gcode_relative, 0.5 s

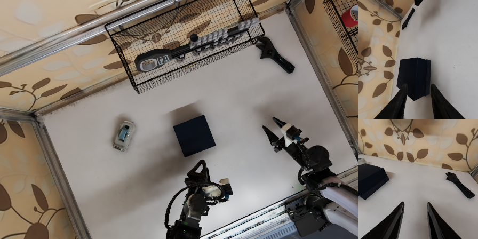R 349 -256 104, 92 26 -30, 27 -96 0, 41. L 309 28 112, 59 -59 -56, -71 -4 -71, 41. Camera 451 61 976, 5 -3 -100, -40 -91 0

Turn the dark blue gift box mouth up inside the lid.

T1 G91 G1 X15.6 Y43.9 Z-21.0 A-1.2 B2.4 C19.1 S39.8
T2 G91 G1 X24.5 Y28.0 Z-0.6 A-10.2 B13.5 C-6.5 S39.5
